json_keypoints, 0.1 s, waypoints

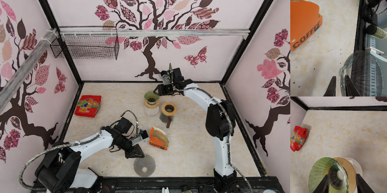R 503 -26 165, 42 59 -69, 42 -80 -43, 44. L 135 76 84, -21 -69 -69, -87 -20 46, 13. Camera -152 57 885, 65 0 -76, 0 -100 0
{"right": {"points": [452.1, -96.5, 247.4, 489.8, -0.7, 178.0, 516.3, -51.7, 151.0]}, "left": {"points": [160.4, 159.3, 167.3, 120.9, 72.8, 92.2, 149.8, 79.4, 76.8]}}

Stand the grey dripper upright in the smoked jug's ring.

{"right": {"points": [452.4, -96.4, 239.2, 489.3, -1.2, 168.5, 515.5, -53.1, 141.3]}, "left": {"points": [160.2, 159.0, 168.6, 123.4, 73.3, 91.7, 147.7, 78.9, 78.9]}}
